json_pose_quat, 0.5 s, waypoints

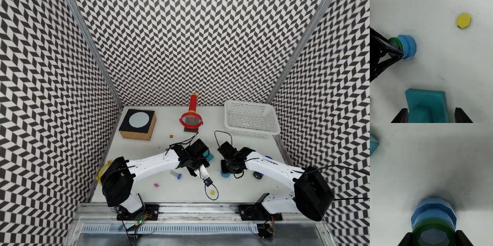R 203 -167 51, 17 1 -98, -3 -100 -1, 44. L 182 -27 117, 7 -49 -87, -46 75 -47, 50. Camera -118 68 881, 62 0 -79, 0 -100 0
{"right": {"position": [0.203, -0.167, 0.051], "rotation": [0.004, -0.996, 0.015, -0.087], "gripper": 0.044}, "left": {"position": [0.182, -0.027, 0.117], "rotation": [0.028, 0.239, -0.936, 0.257], "gripper": 0.050}}

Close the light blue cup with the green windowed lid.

{"right": {"position": [0.203, -0.167, 0.050], "rotation": [0.004, -0.997, 0.015, -0.082], "gripper": 0.068}, "left": {"position": [0.200, 0.024, 0.124], "rotation": [0.022, 0.319, -0.917, 0.239]}}
